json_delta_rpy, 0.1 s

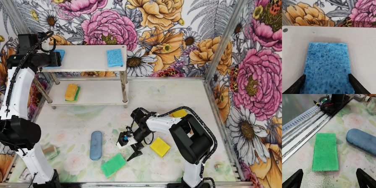R 166 4 78, -45 68 -57, 81 59 6, 93. L 524 353 361, 82 6 -57, 6 -100 -2, 67. Camera -139 -68 880, 64 -2 -77, -1 -100 1

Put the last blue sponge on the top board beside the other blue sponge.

{"right": {"position": {"x": -0.1, "y": -0.2, "z": -0.7}, "rotation": {"roll": -0.1, "pitch": 0.3, "yaw": -0.2}, "grip": 1.00}, "left": {"position": {"x": -0.1, "y": 0.1, "z": 0.4}, "rotation": {"roll": 0.3, "pitch": 0.1, "yaw": 0.0}, "grip": 0.58}}
